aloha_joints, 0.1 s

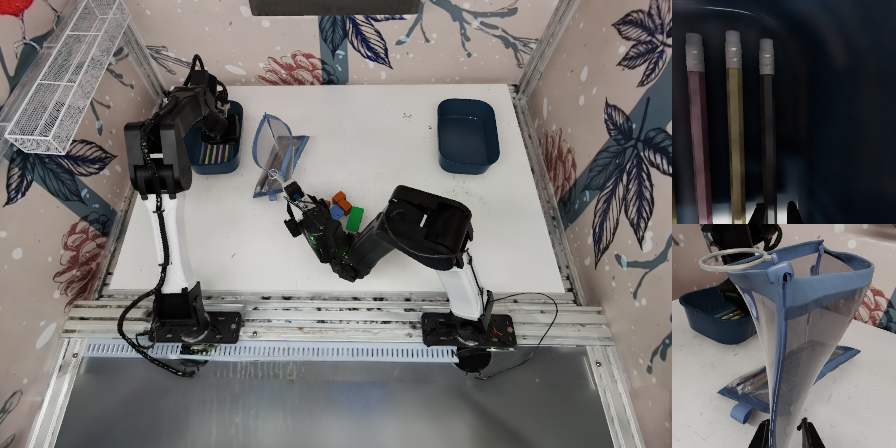R joints 66 116 45 64 35 -4, 292 91 120, 86 49 -13, 51 -85 15, 16. L joints 2 138 114 -47 9 -4, 540 299 26, 30 -13 -94, 5 -99 15, 10. Camera -198 -36 882, 47 3 -88, 1 -100 -2
[0.036, 2.404, 1.983, -0.828, 0.158, -0.063, 0.12, 1.150, 2.026, 0.780, 1.110, 0.609, -0.077, 0.17]

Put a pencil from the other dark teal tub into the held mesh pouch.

[0.034, 2.419, 1.979, -0.803, 0.139, -0.060, 0.11, 1.150, 2.026, 0.780, 1.110, 0.609, -0.077, 0.00]
